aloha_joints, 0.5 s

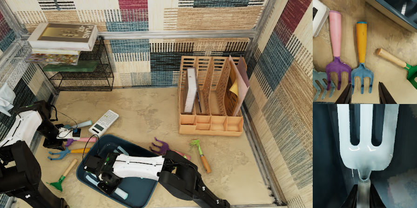R joints 72 126 99 -52 -4 16, 134 141 30, -2 19 -98, 83 -54 -12, 19. L joints 16 100 81 -73 7 103, 304 368 107, -1 -12 -99, -100 -6 1, 40. Camera -115 -55 899, 63 -1 -78, -3 -100 -1
[0.275, 1.738, 1.405, -1.266, 0.118, 1.799, 0.42, 1.261, 2.198, 1.722, -0.914, -0.063, 0.280, 0.21]

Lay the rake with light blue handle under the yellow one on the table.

[0.275, 1.738, 1.405, -1.266, 0.118, 1.799, 0.42, 1.263, 2.067, 1.947, -1.252, -0.066, 0.279, 0.00]
